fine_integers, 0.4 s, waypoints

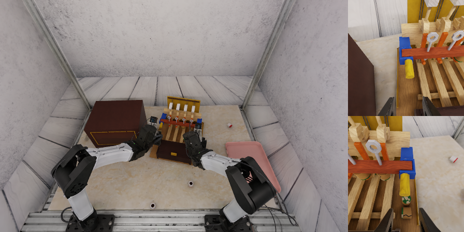R 389 -193 120, 84 -18 -52, -19 -98 2, 36. L 419 31 139, 84 -23 -49, -27 -96 0, 36. Camera -129 -73 881, 67 1 -74, 0 -100 -1
38934,-19262,12013,26330,-2408,14759,3550,41945,3092,13871,25810,-3534,15036,3598

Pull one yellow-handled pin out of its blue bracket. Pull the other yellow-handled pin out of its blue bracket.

39402,-19249,13083,26216,-2500,15145,3608,43238,2137,13717,26092,-2756,15181,3650
